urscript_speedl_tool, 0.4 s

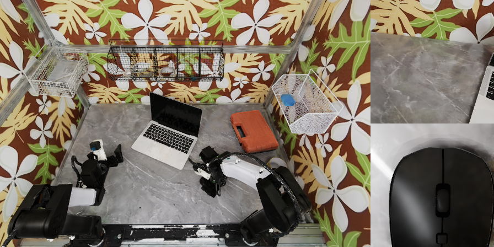R 135 858 315, 0 100 1, 61 -1 79, 81. L -349 759 460, -2 17 98, 99 -11 4, 94. Camera 885, 0 78 62, 100 0 0

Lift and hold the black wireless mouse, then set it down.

speedl(in_tool([-0.002, 0.000, 0.027, 0.04, -0.11, -0.01]), a=5) # right
rq_move(39) # right
speedl(in_tool([0.000, 0.000, 0.000, 0.00, 0.00, 0.00]), a=5) # left
rq_move(0) # left
